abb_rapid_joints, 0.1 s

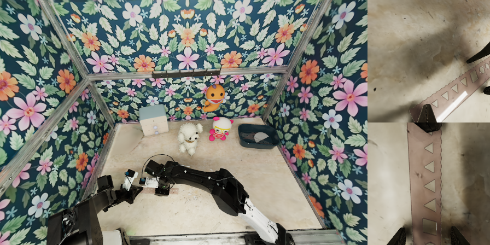R joints 62 139 117 -52 -6 -23, 239 170 14, 2 28 -96, 100 -8 0, 49. L joints 23 82 23 -14 48 39, 245 279 16, 46 -60 -65, -49 -79 37, 0. Camera -47 37 824, 69 0 -73, -3 -100 -3
T_ROB_R: MoveAbsJ [62.1,139.3,116.7,-52.4,-5.9,-22.9], vmax, fine, tool0;
T_ROB_R: g_MoveTo 49.0;
T_ROB_L: MoveAbsJ [23.4,81.8,23.0,-14.5,47.8,38.8], vmax, fine, tool0;
T_ROB_L: g_MoveTo 0.0;

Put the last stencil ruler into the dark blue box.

T_ROB_R: MoveAbsJ [62.1,139.2,116.1,-52.8,-5.9,-23.4], vmax, fine, tool0;
T_ROB_R: g_MoveTo 45.7;
T_ROB_L: MoveAbsJ [23.0,82.2,22.6,-15.2,46.8,39.2], vmax, fine, tool0;
